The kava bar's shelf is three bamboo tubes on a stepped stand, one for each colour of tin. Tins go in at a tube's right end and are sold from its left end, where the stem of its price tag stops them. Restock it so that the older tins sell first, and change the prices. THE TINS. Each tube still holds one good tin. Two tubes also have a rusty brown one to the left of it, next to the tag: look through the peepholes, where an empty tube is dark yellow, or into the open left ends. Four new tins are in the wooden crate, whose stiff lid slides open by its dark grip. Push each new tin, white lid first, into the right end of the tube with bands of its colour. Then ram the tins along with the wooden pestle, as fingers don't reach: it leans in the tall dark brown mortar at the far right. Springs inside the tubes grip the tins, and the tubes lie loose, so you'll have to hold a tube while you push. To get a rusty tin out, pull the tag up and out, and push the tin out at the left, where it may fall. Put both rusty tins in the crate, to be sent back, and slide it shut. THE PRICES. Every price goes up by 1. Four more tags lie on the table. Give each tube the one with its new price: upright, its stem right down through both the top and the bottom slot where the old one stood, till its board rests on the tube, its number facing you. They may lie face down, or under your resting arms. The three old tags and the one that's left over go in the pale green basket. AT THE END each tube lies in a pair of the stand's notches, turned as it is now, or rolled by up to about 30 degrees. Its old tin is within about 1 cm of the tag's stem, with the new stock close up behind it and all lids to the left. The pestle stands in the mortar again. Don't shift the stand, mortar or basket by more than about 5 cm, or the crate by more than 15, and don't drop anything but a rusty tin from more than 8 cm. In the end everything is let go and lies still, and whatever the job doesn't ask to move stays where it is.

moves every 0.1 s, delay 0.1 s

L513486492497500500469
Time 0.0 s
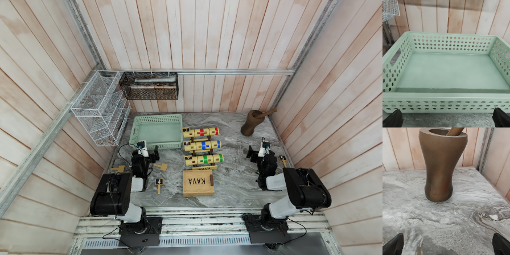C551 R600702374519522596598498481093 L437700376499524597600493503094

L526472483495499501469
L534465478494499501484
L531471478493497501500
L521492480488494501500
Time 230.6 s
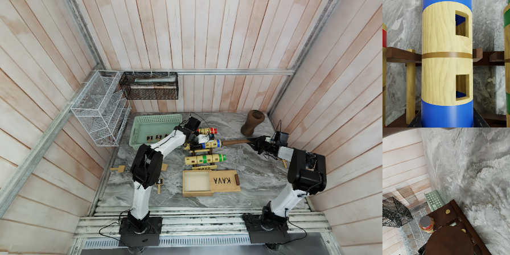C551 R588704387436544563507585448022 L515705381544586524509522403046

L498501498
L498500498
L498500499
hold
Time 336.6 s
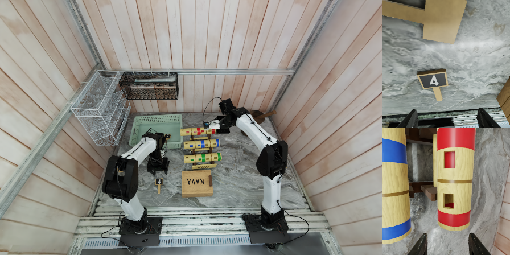C551 R538688397472589537492460591043 L457712339507596473600493501061

R502489500 L488498486490493508500
R501489499 L490497486492497507500
R501490499 L490497487493498506500
R501490499 L490498487494499506500
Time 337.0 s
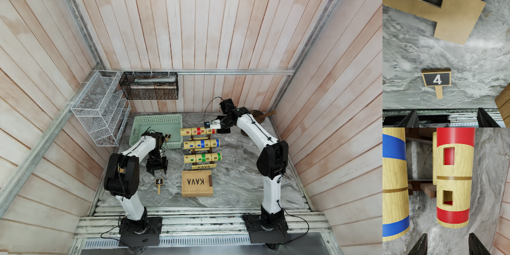C551 R539688397472588537492459591043 L456712339507595470600495508061

R501492500 L490498487494499506500
R500497500 L491498489494499505500
L493499492496500504500
R500502500 L496500495497500502500
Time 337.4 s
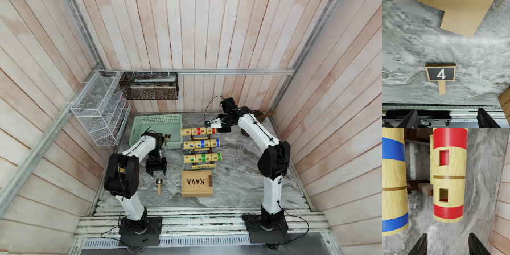C551 R539685397471587539492457590043 L454712336504594465600499509061

R500502500 L498500498
R500502500
hold
hold
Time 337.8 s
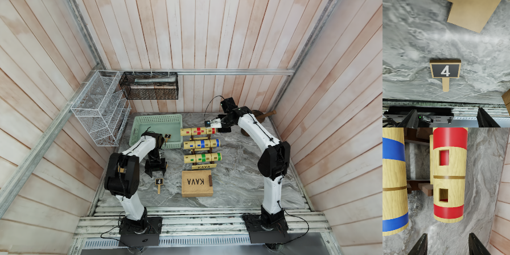C551 R539685397471587539492457590043 L453712335503593464600500509061

hold
R500502500
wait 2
L500512499
L499522498
L498528497
L499528498
L500524502503501499500
L500521503504501499500
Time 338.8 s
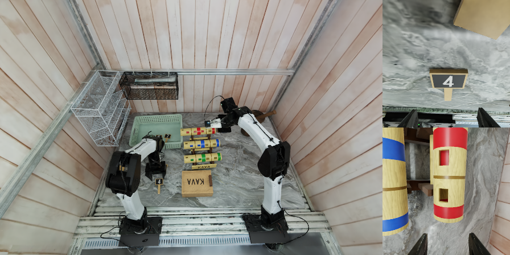C551 R539685397471587539492457590043 L452718333503593462600501510061

L500518503503501499500
L500514502
L501512502
L501512501
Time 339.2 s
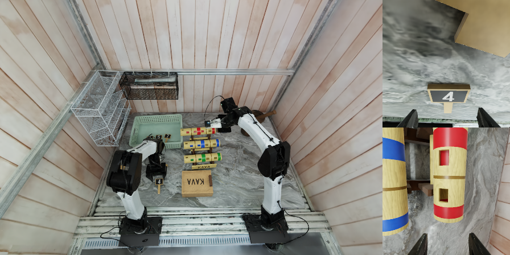C551 R539685397471587539492457590043 L452722334503593464599501510061

L500513500
L500514500
L500512499
L500509500
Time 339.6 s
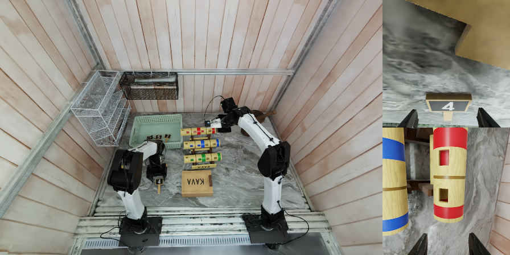C551 R539685397471587539492457590043 L452725334503593464599500510061

L500506500
L500505499
L500504499
L500504498
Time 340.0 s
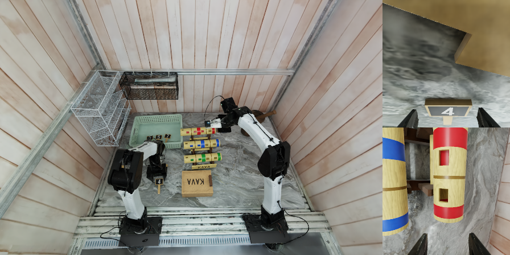C551 R539685397471587539492457590043 L452726334503593465599500510061

L500503499
L500502500
hold
hold
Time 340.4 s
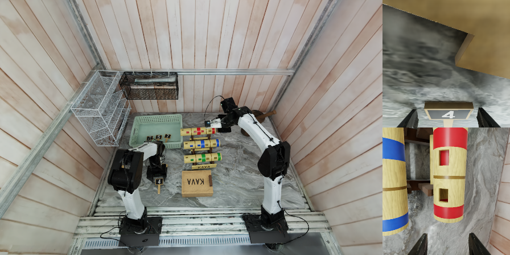C551 R539685397471587539492457590043 L452727334503594465600500509061

hold
hold
R500501500499500500528 L500500499500500500471
R500501500499500500528 L500500499500500500471
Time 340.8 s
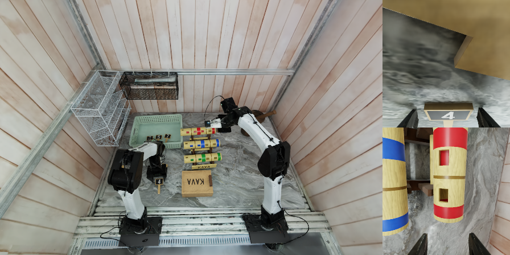C551 R539685397471587539492457590050 L452727334503594465600500509055

R500501500500500500515 L500500499500500500485
L500500499500499500491
L500500500500500500491
L500500500500500500491
R495511506 L500485500
R490522511 L500470499
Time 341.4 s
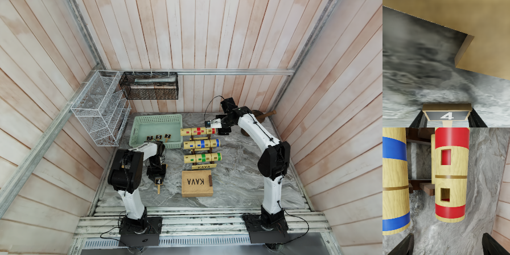C551 R539685397471588538492458590072 L452727334503594465600500509043

R490524511 L500467500
R491528510 L505459509507500500490
R491527508 L509456515513500501490
R492520506 L510462513512500501490
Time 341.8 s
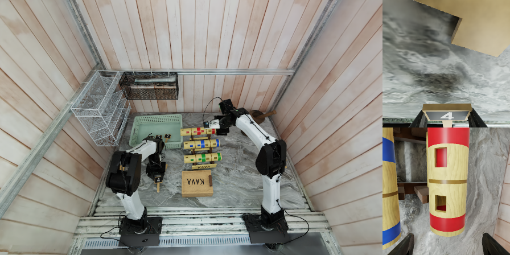C551 R538691401471587539493457590072 L453719336504595468600499509043

R490523507 L513465519517499501490
R489526507 L515468524520498502490
R490522505 L517468531525498502490
R493518502 L520465539530498501490
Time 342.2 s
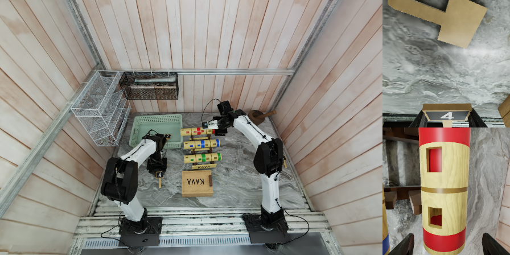C551 R536696403470587539493457590072 L456712339502598480600499509043

R496511499 L520464544532497501490
R496507499 L520463546533497500490
R497507498 L521462548534497500490
R497507498 L521460548535497500490
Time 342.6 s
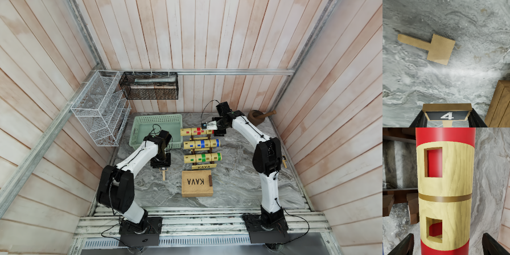C551 R536697404470587539493457590072 L461705347500600504600499508043

R497507497 L522458550537497499490
R498505498 L522456550537497499490
R499503499 L521455550537496499490
R500501501 L521456549537496499490
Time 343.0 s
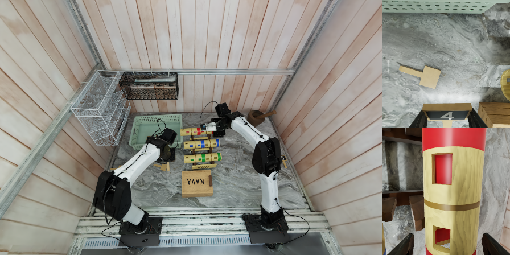C551 R535699403471587539492457590072 L468697358499594534600499507043

L521455549538496498490
L521453548538497498490
L521448549539497497490
L522444549540497496490
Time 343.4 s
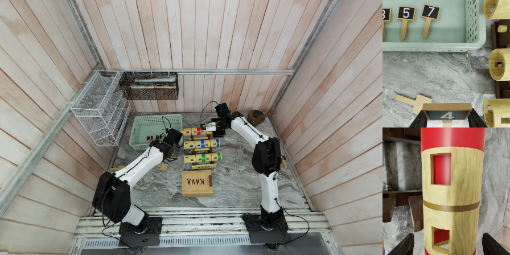C551 R535699403471587539492457590072 L472693367497584554600499507043

L522442549541497496490
L523441548541498497490
L518449537533498497490
L518451535530498497490
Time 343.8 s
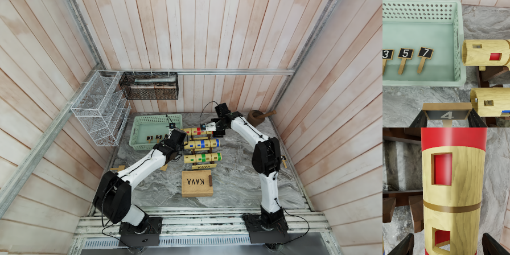C551 R535699403471587539492457590072 L477685378497566575600497507043

L516455532528498497490
L517456530528498497490
L514461523523499496490
L513461520522499496490
